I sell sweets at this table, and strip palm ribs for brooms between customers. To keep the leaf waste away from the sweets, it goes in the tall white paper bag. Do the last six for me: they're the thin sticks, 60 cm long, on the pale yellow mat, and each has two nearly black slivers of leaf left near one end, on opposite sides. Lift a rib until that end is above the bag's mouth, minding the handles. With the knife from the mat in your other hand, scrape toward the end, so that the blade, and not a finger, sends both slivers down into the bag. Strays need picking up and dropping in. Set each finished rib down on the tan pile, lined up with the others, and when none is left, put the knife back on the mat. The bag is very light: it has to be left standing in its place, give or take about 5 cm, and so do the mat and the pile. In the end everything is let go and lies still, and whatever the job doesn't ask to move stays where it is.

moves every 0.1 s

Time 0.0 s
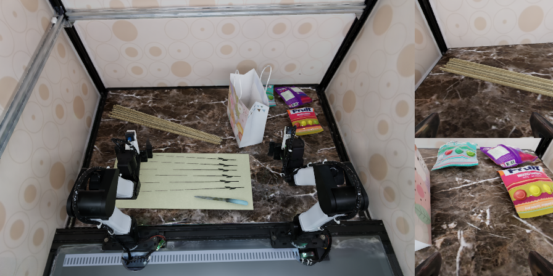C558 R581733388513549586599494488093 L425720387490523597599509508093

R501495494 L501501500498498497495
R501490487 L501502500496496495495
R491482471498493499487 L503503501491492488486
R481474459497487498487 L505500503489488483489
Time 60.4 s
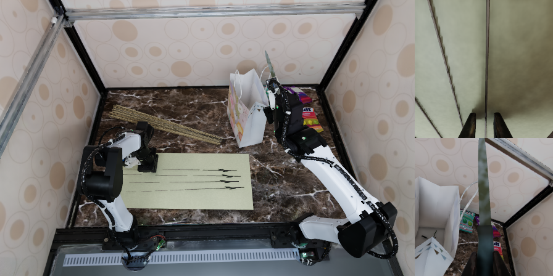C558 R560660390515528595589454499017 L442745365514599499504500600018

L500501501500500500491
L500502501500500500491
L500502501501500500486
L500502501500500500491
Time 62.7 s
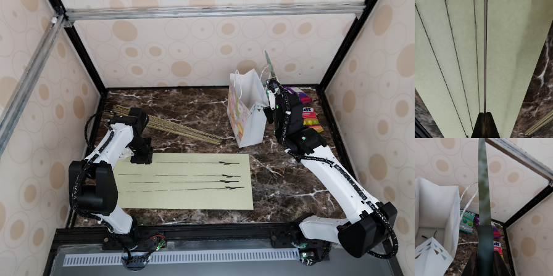C558 R560660390515528595589454499017 L441722362514599499504501600001

L500497500
L500498500
hold
hold
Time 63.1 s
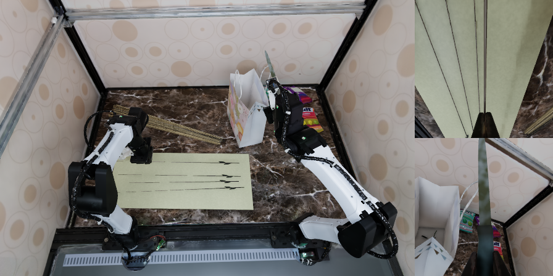C558 R560660390515528595589454499017 L441721362514599499504500600001

hold
L496493503507496504500
L491486505513493509500
L489470500524491513500
L487461493531490516500
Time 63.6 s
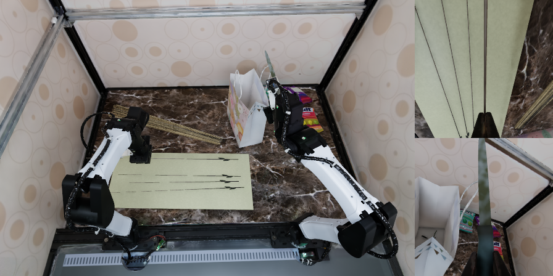C558 R560660390515528595589454499017 L441713361507599515501484599001

L488453487537491517500
L488447489540491518500
L489443493542493518500
L488440498543493519500
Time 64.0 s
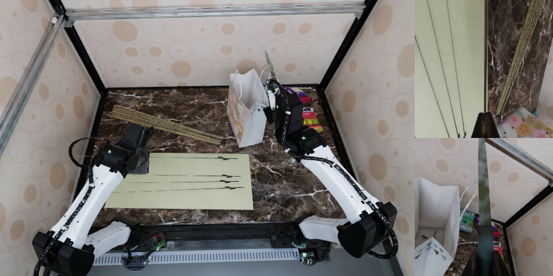C558 R560660390515528595589454499017 L441697354495587550504450587001

L490434502544495520500
L491427504545496521500
L497421506543497521500
L502415507542498520500
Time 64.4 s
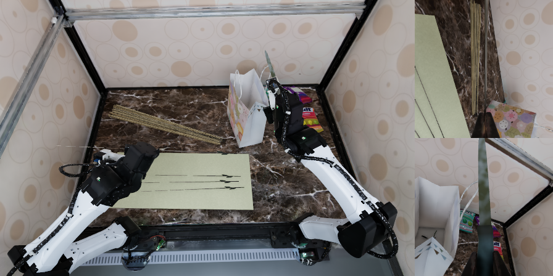C558 R560660390515528595589454499017 L442677350488557582519421558001

L508407507539498519500
L513404508536497519500
L519401508531497518500
L526403508527496518500
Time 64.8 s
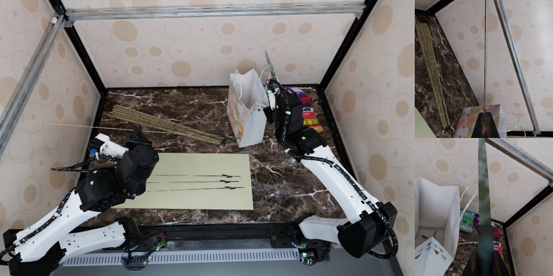C558 R560660390515528595589454499017 L449647351488519597538410523001

L532405510522496516500
L535408511519496515500
L536412513517496515500
L537416514516497515500
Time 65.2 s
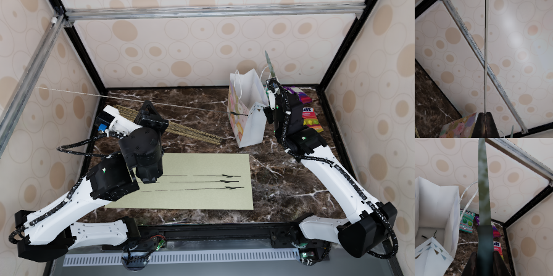C558 R560660390515528595589454499017 L460623353487501599550414508001

L540425517515498516500
L544431520515499517500
L548443522515499519500
L551451524515499520500
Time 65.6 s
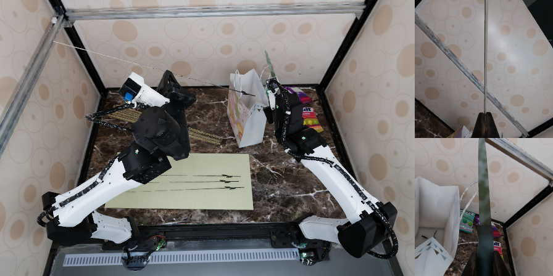C558 R560660390515528595589454499017 L478603361486486598566425499001

L555466527514499522500
L555476529514498522500
R497502500 L551487528513498521500
R495503500 L548492526512499519500
